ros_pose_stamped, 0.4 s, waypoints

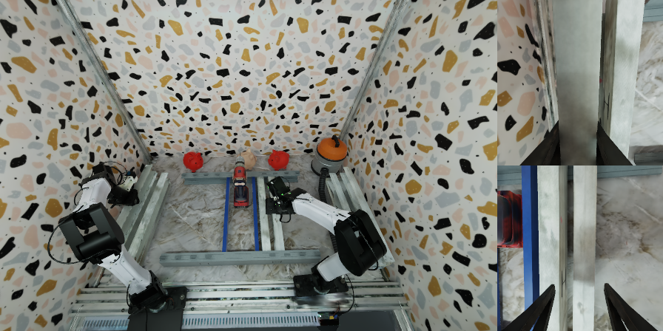R 302 -179 87, 40 6 -91, -5 -99 -9, 68. L 375 464 121, 30 -2 -95, -12 -99 -1, 35. Camera -144 -22 891, 67 -5 -74, -9 -100 -1
right_pose: {position: {x: 0.3017, y: -0.1794, z: 0.0873}, orientation: {x: -0.977, y: 0.033, z: -0.205, w: 0.038}}
right_gripper: {position: 0.0683}
left_pose: {position: {x: 0.3753, y: 0.4636, z: 0.1208}, orientation: {x: 0.987, y: -0.062, z: 0.151, w: 0.003}}
left_gripper: {position: 0.0351}

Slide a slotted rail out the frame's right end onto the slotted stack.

right_pose: {position: {x: 0.3017, y: -0.1794, z: 0.0875}, orientation: {x: -0.977, y: 0.033, z: -0.205, w: 0.038}}
right_gripper: {position: 0.0676}
left_pose: {position: {x: 0.3714, y: 0.4617, z: 0.1180}, orientation: {x: 0.988, y: -0.060, z: 0.139, w: 0.010}}
left_gripper: {position: 0.0000}
